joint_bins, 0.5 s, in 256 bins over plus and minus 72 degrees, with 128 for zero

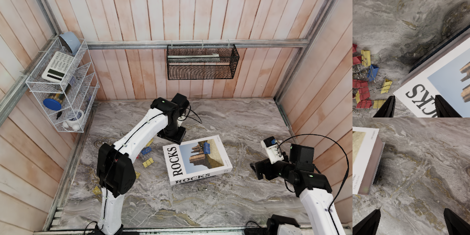R joints -12 47 38 -41 -21 -24, 248 -296 149, 65 23 -72, 33 -94 -1, 88. L joints -34 117 115 -78 -1 -7, 357 65 164, 16 -8 -98, -46 -89 -1, 52. Camera -118 60 886, 64 -1 -77, -3 -100 -1

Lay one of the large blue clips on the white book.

128 128 128 128 128 128 254 135 131 131 118 122 100 151
